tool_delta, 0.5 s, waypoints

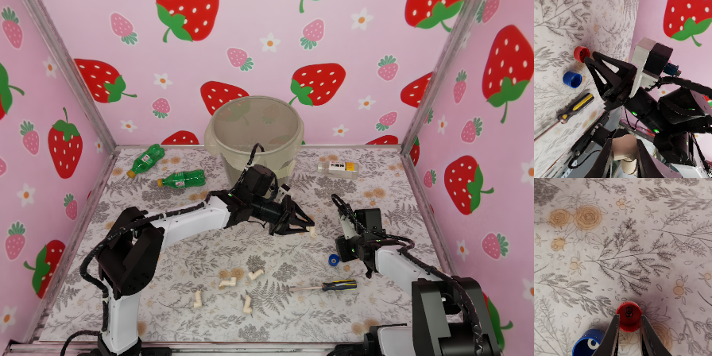R 219 834 445, -15 83 53, 96 0 28, 22. L 97 708 432, 90 41 -13, 43 -89 15, 22. Camera 875, -1 76 64, 100 1 0

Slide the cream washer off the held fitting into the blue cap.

R524478446500500500500 L500500500500500500491
